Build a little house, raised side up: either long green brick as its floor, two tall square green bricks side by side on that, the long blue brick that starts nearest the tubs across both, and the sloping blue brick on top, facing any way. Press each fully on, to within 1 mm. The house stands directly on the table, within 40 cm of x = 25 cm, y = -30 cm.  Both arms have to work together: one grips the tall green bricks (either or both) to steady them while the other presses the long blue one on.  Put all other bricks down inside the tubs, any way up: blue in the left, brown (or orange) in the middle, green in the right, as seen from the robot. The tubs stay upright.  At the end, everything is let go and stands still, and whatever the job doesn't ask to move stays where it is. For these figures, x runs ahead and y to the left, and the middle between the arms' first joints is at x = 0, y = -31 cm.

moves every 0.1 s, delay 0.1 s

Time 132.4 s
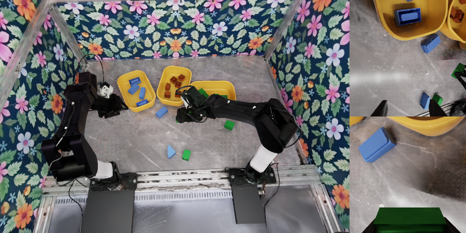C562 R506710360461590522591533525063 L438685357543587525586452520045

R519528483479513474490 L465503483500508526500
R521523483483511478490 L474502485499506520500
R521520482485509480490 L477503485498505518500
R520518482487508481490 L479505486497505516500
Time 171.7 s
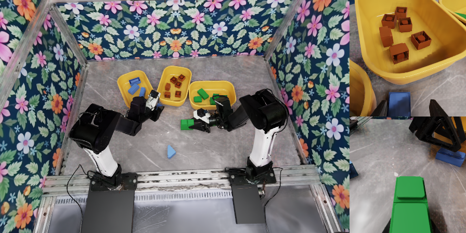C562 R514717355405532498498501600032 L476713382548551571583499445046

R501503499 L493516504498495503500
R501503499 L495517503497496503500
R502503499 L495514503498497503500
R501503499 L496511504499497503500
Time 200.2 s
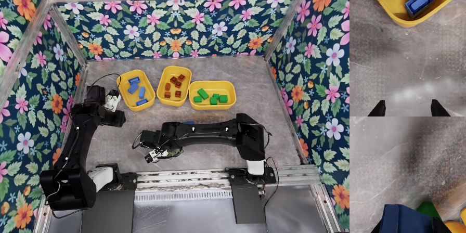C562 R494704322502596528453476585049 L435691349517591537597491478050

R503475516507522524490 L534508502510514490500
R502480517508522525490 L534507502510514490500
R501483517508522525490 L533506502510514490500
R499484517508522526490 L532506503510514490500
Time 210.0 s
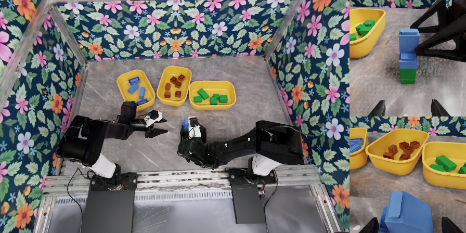C562 R514699346482533593598502519068 L487703347594533511511500401050

R510448468497510496500
R511460479497511494500
R518478490498510493500
R525496497499508491500
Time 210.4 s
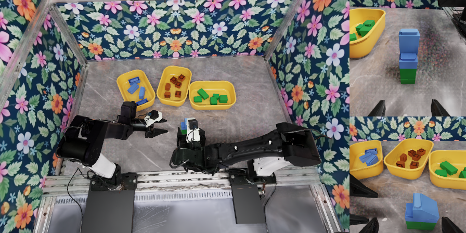C562 R510685337481533592598508517068 L487703347594533511511500401050

R522503501500505491500
R513499501500503494500
R508496501501502497500
R506495502501502498500
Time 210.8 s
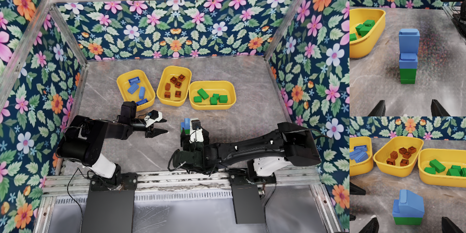C562 R514686337487535593599502513068 L487703347594533511511500401050

R503495502
R501495501
R500496501
R500497501
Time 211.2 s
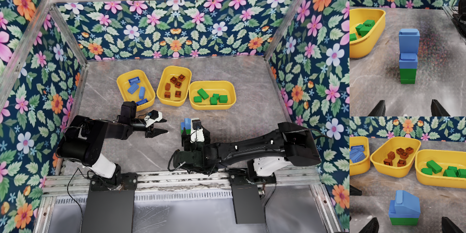C562 R516685337489535593599500512068 L487703347594533511511500401050

hold
hold
hold
hold
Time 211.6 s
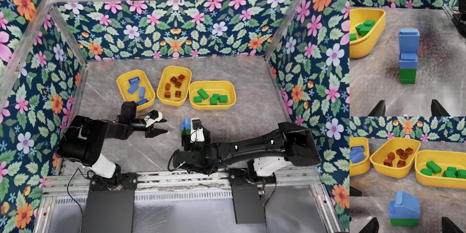C562 R516685337489535593599500511068 L487703347594533511511500401050

hold
hold
hold
hold
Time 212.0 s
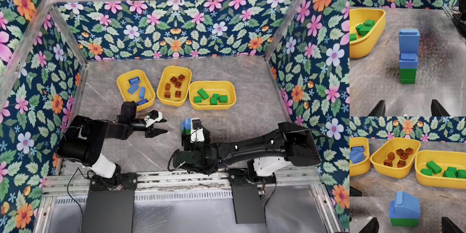C562 R516685337489535593599500511068 L487703347594533511511500401050

hold
hold
hold
hold
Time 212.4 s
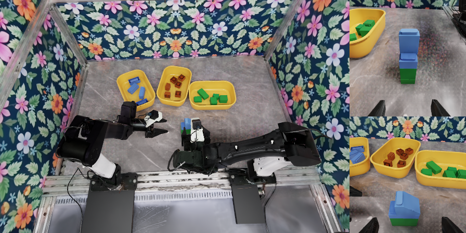C562 R516685337489535593599500511068 L487703347594533511511500401050

done
